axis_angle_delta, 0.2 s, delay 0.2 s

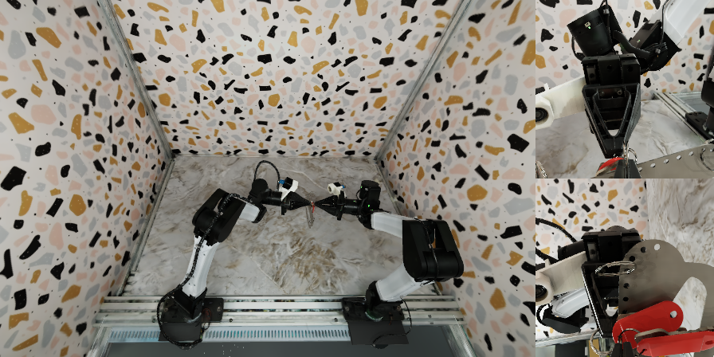R 319 -136 179, 16 98 -10, -12 -8 -99, 2. L 318 -92 186, -23 -97 9, -97 23 4, 2. Camera -144 77 874, 64 -3 -76, -1 -100 3

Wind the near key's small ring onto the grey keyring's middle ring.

right position: -0.1 -0.3 0.7; rotation: -0.98 0.19 -0.09 13.8; gripper: 0.0
left position: -0.4 0.1 0.0; rotation: -0.02 -0.21 -0.98 1.1; gripper: 0.0
